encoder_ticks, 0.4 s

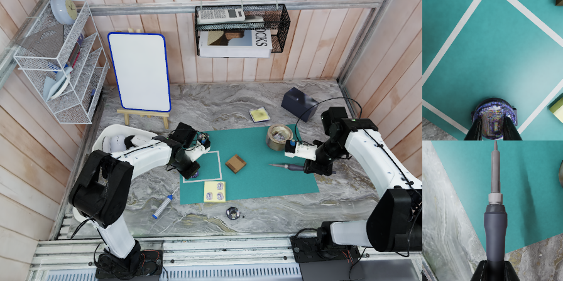R joints -3 76 58 -68 -12 -71, 228 -281 122, 9 22 -97, 93 -38 0, 15. L joints -30 101 60 -32 6 20, 302 104 29, 18 -24 -95, -79 -62 1, 20. Camera -141 43 871, 56 -2 -83, -7 -100 -2
2010,2909,2711,1273,1909,1240,15,1707,3196,2729,1681,2120,2275,20

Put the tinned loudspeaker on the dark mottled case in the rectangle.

2010,2909,2711,1273,1909,1240,0,1702,3195,2738,1669,2114,2272,35
